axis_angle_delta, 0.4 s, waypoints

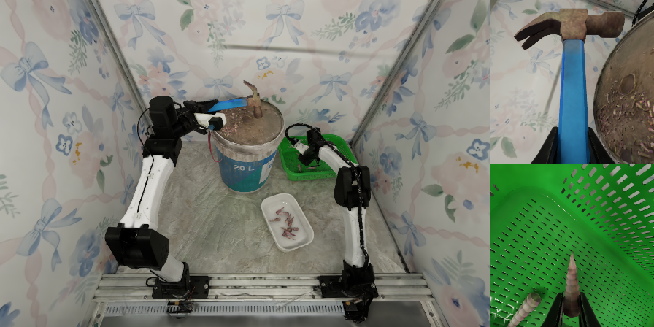R 596 -246 48, 50 3 -87, 63 -70 34, 14. L 449 172 479, 72 -70 -2, -21 -19 -96, 25. Camera -119 78 884, 63 -1 -78, 0 -100 1

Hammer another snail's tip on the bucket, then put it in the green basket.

right position: -0.2 0.2 -2.2; rotation: 0.48 0.83 0.28 1.9; gripper: 3.0
left position: 0.0 0.0 0.0; rotation: 0.05 -1.00 0.02 0.3; gripper: 0.0
